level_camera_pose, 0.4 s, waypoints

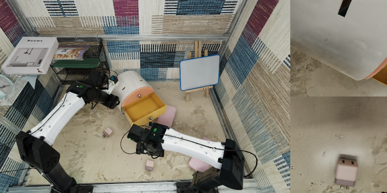R 21 751 271, -5 98 19, 99 7 -8, 79. L -172 653 502, 31 83 46, 84 -2 -54, 69. Camera 889, 0 78 63, 100 0 0
R505688318495598519599507492079 L457663376531583546584498446069

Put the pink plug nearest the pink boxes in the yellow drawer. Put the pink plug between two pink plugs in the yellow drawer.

R505699309500600500598500480080 L442679355527589537579501438069
